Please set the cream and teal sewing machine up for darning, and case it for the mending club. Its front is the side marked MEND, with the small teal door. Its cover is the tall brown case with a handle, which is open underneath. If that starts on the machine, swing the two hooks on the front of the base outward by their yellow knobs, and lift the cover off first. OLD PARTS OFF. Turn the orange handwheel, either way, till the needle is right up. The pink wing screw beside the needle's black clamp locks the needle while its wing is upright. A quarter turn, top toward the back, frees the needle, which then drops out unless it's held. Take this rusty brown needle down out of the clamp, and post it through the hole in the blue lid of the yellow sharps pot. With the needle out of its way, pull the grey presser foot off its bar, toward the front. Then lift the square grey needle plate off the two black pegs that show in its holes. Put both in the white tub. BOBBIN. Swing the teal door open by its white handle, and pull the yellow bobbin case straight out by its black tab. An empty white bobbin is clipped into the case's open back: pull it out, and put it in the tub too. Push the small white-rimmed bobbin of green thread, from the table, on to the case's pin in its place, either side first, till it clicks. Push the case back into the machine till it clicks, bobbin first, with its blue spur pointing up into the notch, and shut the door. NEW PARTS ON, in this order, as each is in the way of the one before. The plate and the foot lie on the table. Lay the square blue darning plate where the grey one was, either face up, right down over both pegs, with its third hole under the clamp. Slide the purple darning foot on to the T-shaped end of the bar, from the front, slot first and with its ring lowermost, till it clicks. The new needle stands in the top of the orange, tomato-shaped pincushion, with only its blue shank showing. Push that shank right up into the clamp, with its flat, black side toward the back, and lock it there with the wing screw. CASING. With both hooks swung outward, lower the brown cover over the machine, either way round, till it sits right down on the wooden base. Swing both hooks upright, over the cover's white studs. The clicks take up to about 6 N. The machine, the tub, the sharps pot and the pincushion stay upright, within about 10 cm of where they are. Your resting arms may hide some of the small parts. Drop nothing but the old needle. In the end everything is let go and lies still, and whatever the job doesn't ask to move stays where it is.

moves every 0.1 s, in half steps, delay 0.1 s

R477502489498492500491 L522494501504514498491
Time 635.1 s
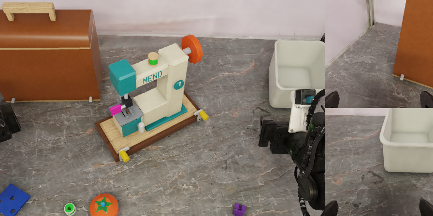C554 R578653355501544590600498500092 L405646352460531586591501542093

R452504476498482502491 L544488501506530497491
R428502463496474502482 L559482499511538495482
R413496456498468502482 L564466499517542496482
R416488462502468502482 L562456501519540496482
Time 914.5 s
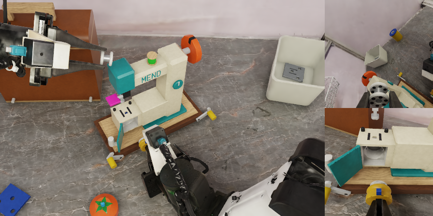C554 R499656335456534583587493549006 L481588337597525508487573433021

R473446523513500524494
R473444523513500524494
R475440521513500524494
R476432519515500526494
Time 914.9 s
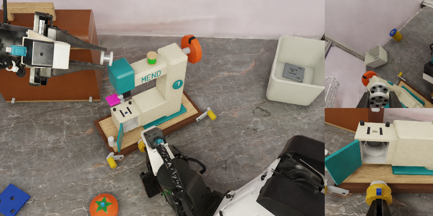C554 R499658336457536583587493548006 L481588337597525508487573433021

R476430517515500526494
R478432518515500526494
R478434518513500526494
R480438516513500524494
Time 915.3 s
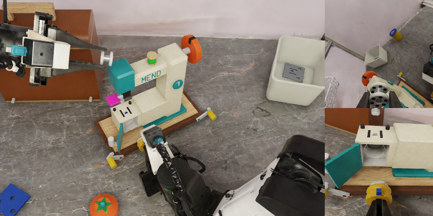C554 R497655337455531584588496548006 L481588337597525508487573433021

R487450511510500517494
R491464505507500513494
R496476502505500507494
R498480502
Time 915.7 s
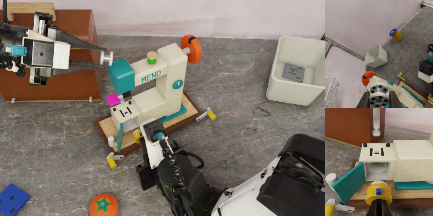C554 R496651338454527585588499548006 L481588337597525508487573433021

R498488500
R500494500
hold
hold
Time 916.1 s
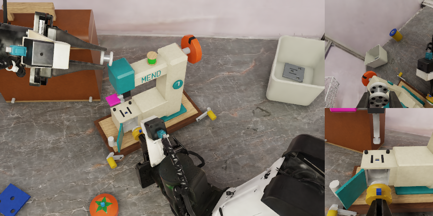C554 R496649338453525585588500548006 L481588337597525508487573433021

hold
R496510504500498500494
R491518507500496502494
R489532511498496500494
R491550511496496496494
R495556507493496491494
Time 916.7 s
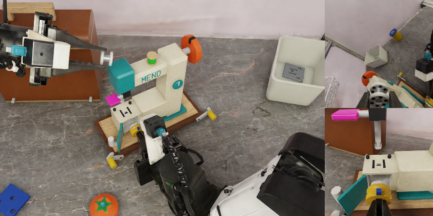C554 R494650340452523585587502549006 L481588337597525508487573433021

R495548509493496491494
R492534513495498493494
R492532513495498493494
R495536511495498491494
